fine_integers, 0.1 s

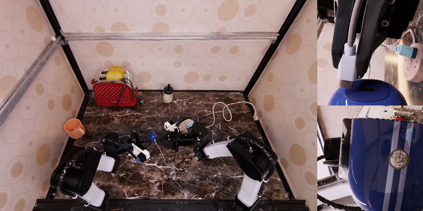R 245 59 183, -11 99 1, -13 0 -99, 9. L 283 100 161, 40 -92 -2, -24 -8 -97, 55. Camera -124 62 885, 64 0 -77, 0 -100 1
24497,5893,18304,-15648,167,1846,888,28293,9988,16106,-7047,20534,-21192,5505

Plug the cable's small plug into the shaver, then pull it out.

24588,6034,17159,-15849,521,2083,0,28131,9877,16225,-6918,20563,-21231,1418
